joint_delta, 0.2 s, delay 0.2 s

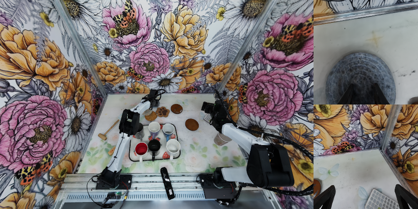R joints 1 82 46 14 16 3, 437 -346 204, 90 -28 -35, -27 -96 6, 93. L joints -22 152 128 -27 -4 -8, 612 70 21, 62 -16 -77, -22 -98 3, 30. Camera -65 58 794, 65 -1 -76, -1 -100 0

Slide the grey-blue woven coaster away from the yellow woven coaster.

L573512499468539573499
